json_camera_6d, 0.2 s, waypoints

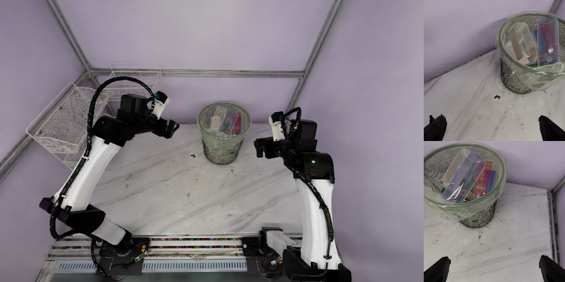R 212 2 654, -18 -22 96, 98 -16 14, 92. L -179 -78 697, 40 -17 90, 86 42 -30, 91. Camera 880, 2 -63 -77
{"right": {"position": [0.212, 0.002, 0.654], "rotation": [-0.123, -0.963, -0.241, 0.977, -0.160, 0.142], "gripper": 0.092}, "left": {"position": [-0.179, -0.078, 0.697], "rotation": [0.331, -0.889, -0.317, 0.856, 0.424, -0.295], "gripper": 0.091}}

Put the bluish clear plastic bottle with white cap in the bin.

{"right": {"position": [0.212, 0.002, 0.655], "rotation": [-0.123, -0.963, -0.241, 0.977, -0.160, 0.142], "gripper": 0.092}, "left": {"position": [-0.186, -0.064, 0.708], "rotation": [0.342, -0.897, -0.280, 0.843, 0.425, -0.330], "gripper": 0.092}}
